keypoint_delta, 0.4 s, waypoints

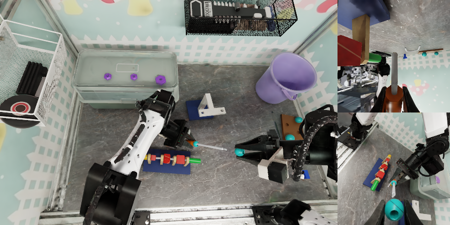R 231 452 86, -86 51 9, -23 -52 82, 25. L 122 603 144, 77 58 -28, 39 -8 92, 18. Camera 750, 6 91 40, 100 -7 0

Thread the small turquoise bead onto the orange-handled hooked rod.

R489511505496490520507517479 L500500500493502484507499516
